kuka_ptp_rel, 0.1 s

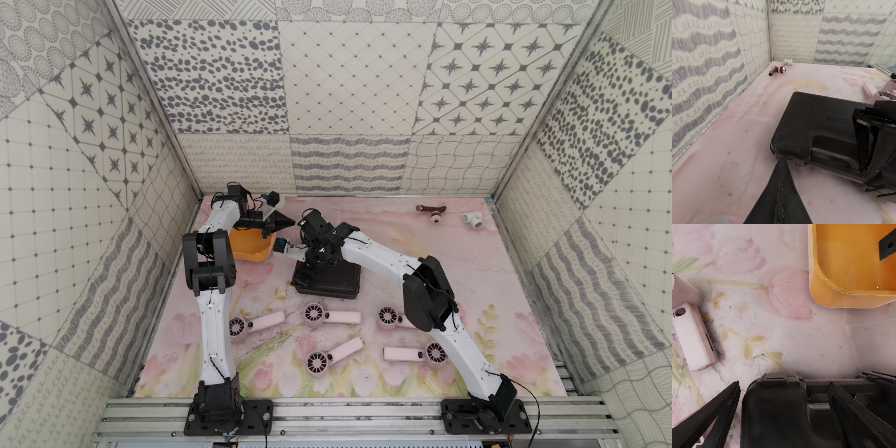R joints 47 143 128 -46 -18 -31, 370 165 76, 9 56 -83, 99 -14 1, 88. L joints 5 145 124 -58 71 79, 523 197 110, 15 -94 -31, -99 -16 2, 0. Camera -120 62 886, 64 -1 -77, -1 -100 1

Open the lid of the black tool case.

R: PTP_REL {A1 0.01, A2 -0.43, A3 -1.63, A4 1.56, A5 -0.13, A6 0.11}
R: GRIP(89.6)
